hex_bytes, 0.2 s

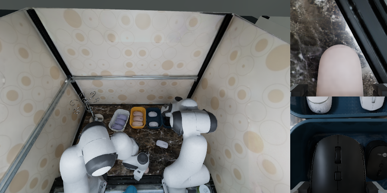R 301 1019 625, -1 100 0, 1 0 100, 59. L 9 1095 190, 1 100 1, -44 1 -90, 78. Camera 1128, 2 75 66, 100 -3 0

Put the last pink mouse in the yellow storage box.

800800800800800800C287FE7FC7F8800800800000
